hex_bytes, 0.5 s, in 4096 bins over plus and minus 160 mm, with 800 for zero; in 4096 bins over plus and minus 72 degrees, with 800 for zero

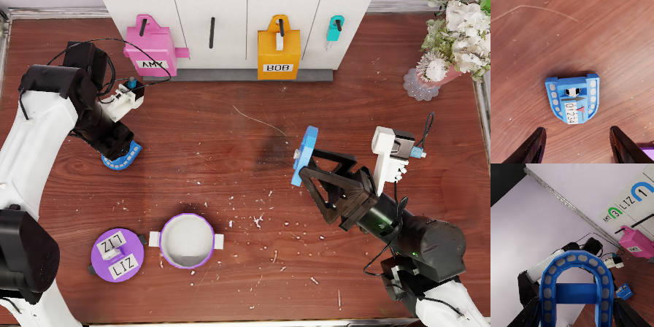R 97 548 137, -80 -23 55, 17 80 58, 66. L -267 782 242, -1 100 -2, 80 -1 -60, 61. Camera 859, 1 97 24, 100 -1 0

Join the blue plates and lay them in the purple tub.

800800800800800800BC87C57FE8DC80C8007B65AC
